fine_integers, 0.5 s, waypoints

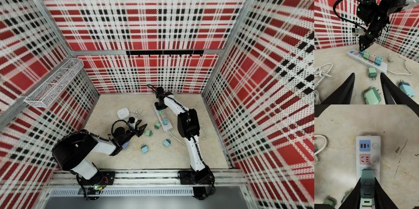R 495 -93 86, 34 12 -93, 33 -94 0, 26. L 316 37 137, 72 -68 -10, -66 -73 17, 58. Camera -53 -67 796, 64 0 -77, -1 -100 -1
49537,-9339,8589,-29882,-5098,-5620,2572,31641,3729,13712,18837,-5700,15965,5776

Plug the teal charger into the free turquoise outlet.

49431,-9347,6945,-29997,-5124,-5298,0,31639,3729,13711,18828,-5674,15983,5820
